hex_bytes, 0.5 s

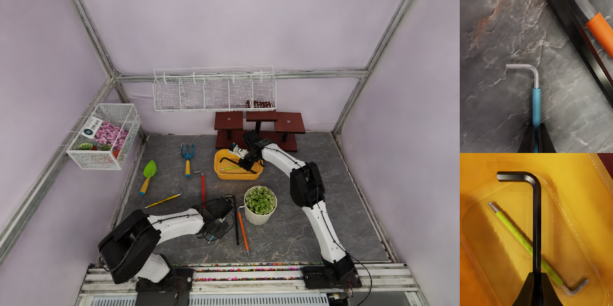R 50 843 606, -39 89 24, 52 -1 86, 8. L -60 870 297, 14 96 23, 85 0 -53, 6. Camera 884, -1 78 63, 100 1 0

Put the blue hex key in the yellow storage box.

7A37F38928028007FCBE69237CC5AC7F27FE820FFF
